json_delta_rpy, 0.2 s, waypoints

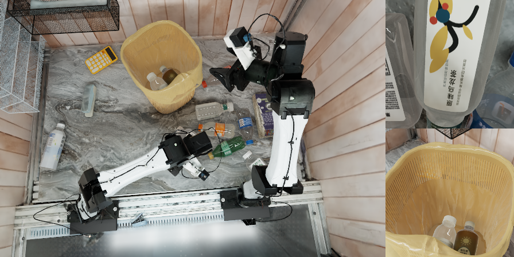R 365 -203 469, 58 70 -42, 76 -65 -4, 79. L 173 -73 141, 13 -4 -99, -67 73 -11, 94. Camera 21 -95 1075, 26 -2 -97, -8 -100 0

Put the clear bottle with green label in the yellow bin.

{"right": {"position": {"x": 0.1, "y": 0.2, "z": 0.2}, "grip": 0.85}, "left": {"position": {"x": -15.2, "y": -3.0, "z": -1.5}, "rotation": {"roll": 4.6, "pitch": 3.3, "yaw": -4.3}}}
